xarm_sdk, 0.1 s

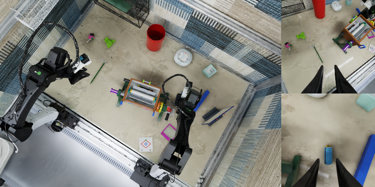R 461 -236 39, 48 17 -86, 35 -94 1, 42. L 262 248 243, 47 -38 -80, -49 -86 12, 27. Camera 163 -126 1189, 16 9 -98, 53 -85 0
right.set_servo_cartesian([461.5, -235.8, 39.0, 179.6, -31.0, 20.5])
right.set_gripper_position(397)
left.set_servo_cartesian([261.8, 248.2, 242.6, 171.6, -36.3, -24.7])
left.set_gripper_position(251)

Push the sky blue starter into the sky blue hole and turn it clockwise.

right.set_servo_cartesian([462.2, -236.9, 20.3, 179.9, -30.0, 20.3])
right.set_gripper_position(394)
left.set_servo_cartesian([261.7, 248.1, 242.5, 171.6, -36.3, -24.6])
left.set_gripper_position(245)
